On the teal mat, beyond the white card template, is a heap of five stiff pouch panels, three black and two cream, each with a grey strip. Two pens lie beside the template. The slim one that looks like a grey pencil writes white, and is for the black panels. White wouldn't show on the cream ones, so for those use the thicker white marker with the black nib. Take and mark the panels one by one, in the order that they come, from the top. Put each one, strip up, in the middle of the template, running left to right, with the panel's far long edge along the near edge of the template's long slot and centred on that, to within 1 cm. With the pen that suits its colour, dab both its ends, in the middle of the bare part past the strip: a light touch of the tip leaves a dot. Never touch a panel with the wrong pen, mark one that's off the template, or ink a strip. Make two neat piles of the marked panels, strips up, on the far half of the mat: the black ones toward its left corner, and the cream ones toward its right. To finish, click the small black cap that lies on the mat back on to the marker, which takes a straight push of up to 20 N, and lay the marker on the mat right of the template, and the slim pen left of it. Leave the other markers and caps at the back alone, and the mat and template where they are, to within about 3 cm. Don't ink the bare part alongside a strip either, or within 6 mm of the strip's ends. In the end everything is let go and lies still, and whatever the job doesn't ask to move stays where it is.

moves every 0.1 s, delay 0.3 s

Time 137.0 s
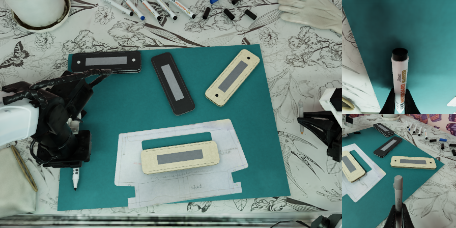C567 R567653313428546552558499582008 L446675293503599490600498509012

L569456525528505493490
L577461527530505493490
L583466528532506492490
L587471529533507491490
L587475528533507491490
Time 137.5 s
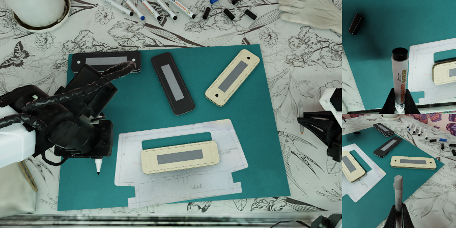C567 R567653313428546552558499582008 L464659299511598518599490497012

L588475528534507490490
L589476525533507490490
L588477523531508490490
L579486519525507493490
L569494516519505495490
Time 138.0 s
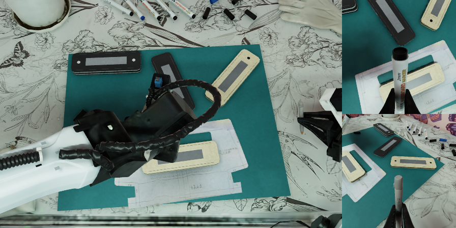C567 R567653313428546552558499582008 L497654305521585548596489476012

L547503512512503498490
L529510509507501500490
L513508506504500501490
L509504506
L508497505503500498490
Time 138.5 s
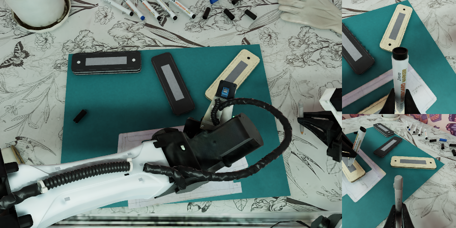C567 R567653313428546552558499582008 L523657309528573562593494464012

L509493505503500498490
L509492505503500497490
L508492504503500497490
L506494503503500498490
L506494503503500498490
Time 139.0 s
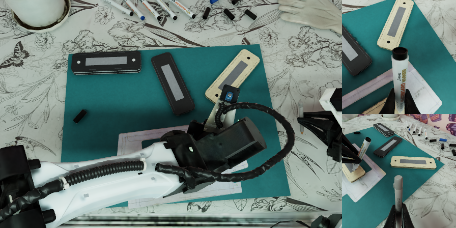C567 R567653313428546552558499582008 L524661309526574562593497464012

L506494503503500498490
L506495503502500498490
L505496501
L502498500
hold
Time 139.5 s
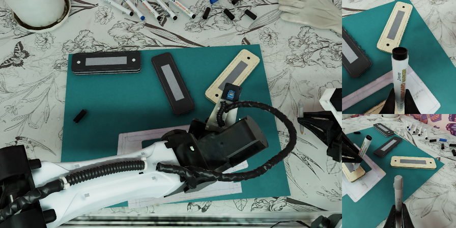C567 R567653313428546552558499582008 L525659310527573563593496464012

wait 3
L498510499499500502490
L496519499498500504490
L495525498498500506490
L494528498498500506490
L493526497497500506490
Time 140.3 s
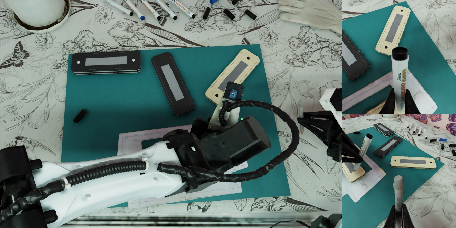C567 R567653313428546552558499582008 L526659311528572564593496464012

L492525496497501506490
L489526494496501507490
L487529492495501509490
L486529491494501509490
L485529491494501509490
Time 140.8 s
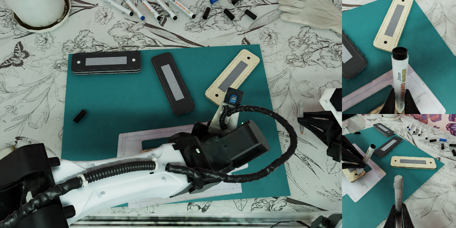C567 R567653313428546552558499582008 L526664310525573563593499464012

L485529491494501509490
L485529491494501509490
L485529491494501509490
L485529491494501509490
L492503495497501502490
L499476500501500495490
L497459500502500492490
L496442501504501488490
L483432500505501486490
L472430499506502485490
L455449496506502487490
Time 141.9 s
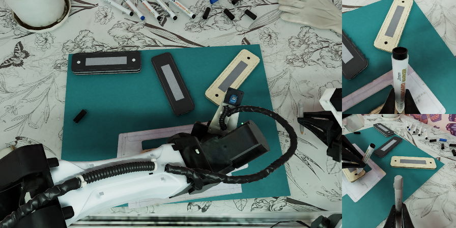C567 R567653313428546552558499582008 L525663310526573564593499464012

L443466498505502489490
L438490498503501493490
L442504498502501495490
L459512498500501497490
L473516498499501499490
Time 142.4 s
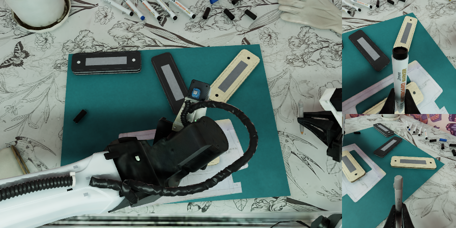C567 R567653313428546552558499582008 L508648307532567567593493463012

L490513500498501500490
L497511500498501500490
L501505502
L501502502
L501497502500500497490
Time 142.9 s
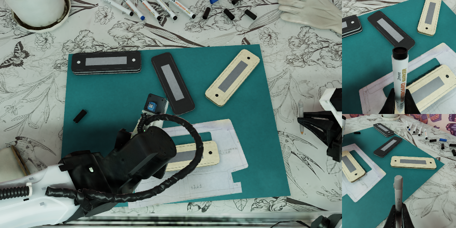C567 R567653313428546552558499582008 L491658304528570565593497464012

L501495502500500496490
L501495502500500496490
L501495502500500497490
L501495501
L502494500
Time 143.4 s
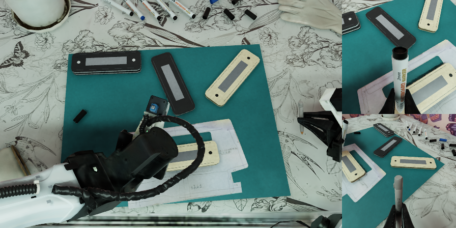C567 R567653313428546552558499582008 L491660305527572565593498464012

L501494500
L501495501
L500496501
hold
hold
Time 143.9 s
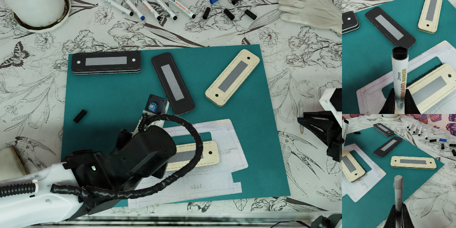C567 R567653313428546552558499582008 L492660305528571564593496464012

hold
L499509499499500502490
L497518498498500505490
L496523497497500506490
L495528496496500508490
L494528495495500508490
L493526495495500508490
L491523493495501507490
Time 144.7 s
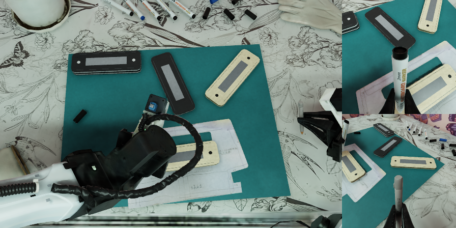C567 R567653313428546552558499582008 L491661305527572564593497464012

L489523491495501508490
L489521491495501508490
L489521491495501508490
L489521491495501508490
L489522491495501508490
